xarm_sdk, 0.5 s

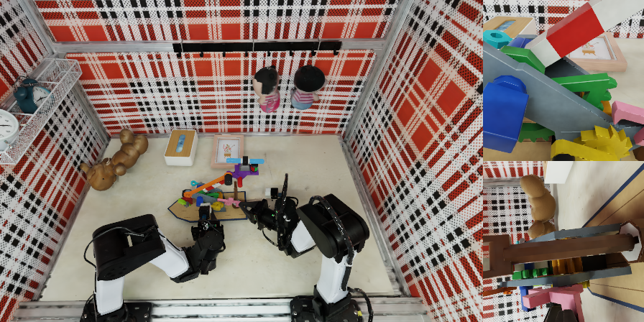R 319 -68 93, 55 81 -20, -11 -17 -98, 0. L 298 46 86, 99 3 -17, 3 -100 2, 13. Camera -133 -64 879, 64 0 -77, -1 -100 -1
right.set_servo_cartesian([318.9, -67.7, 93.5, -101.7, -0.2, -34.5])
right.set_gripper_position(0)
left.set_servo_cartesian([297.8, 45.6, 85.9, 174.2, -80.2, 7.6])
left.set_gripper_position(115)

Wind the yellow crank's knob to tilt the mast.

right.set_servo_cartesian([319.0, -67.6, 93.7, -101.5, -0.2, -34.5])
left.set_servo_cartesian([297.3, 49.6, 70.9, 180.0, -80.1, 2.6])
left.set_gripper_position(96)
